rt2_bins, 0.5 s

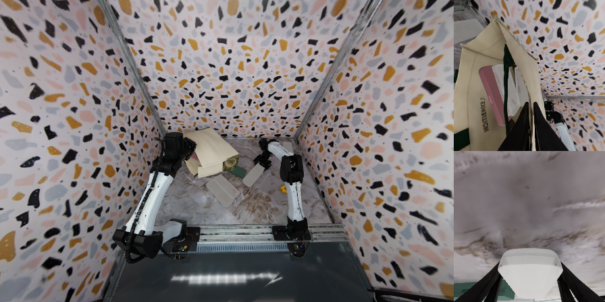R 427 -201 14, -13 12 -98, -69 -73 0, 74. L 359 232 356, 87 -18 -45, 30 -52 80, 5. Camera -131 66 885, 64 -2 -77, -1 -100 1

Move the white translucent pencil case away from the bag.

0 129 130 165 127 126 130 64 128 128 128 128 128 128 255
